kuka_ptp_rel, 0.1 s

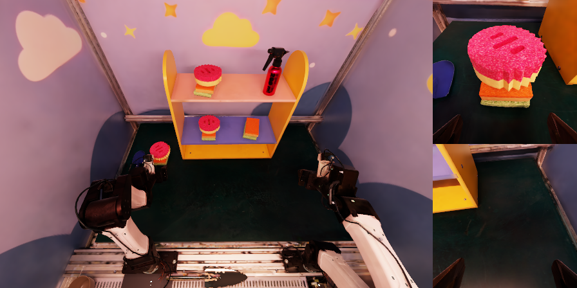R joints -7 50 37 -26 0 1, 288 -347 176, 78 -12 -62, -15 -99 0, 97. L joints 14 103 25 53 13 5, 402 363 44, 91 -2 -42, -1 -100 2, 93. Camera -54 62 799, 63 -1 -78, -1 -100 1

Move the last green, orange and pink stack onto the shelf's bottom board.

L: PTP_REL {A1 0.04, A2 -0.14, A3 0.12, A4 -0.35, A5 0.05, A6 0.05}
L: GRIP(92.3)
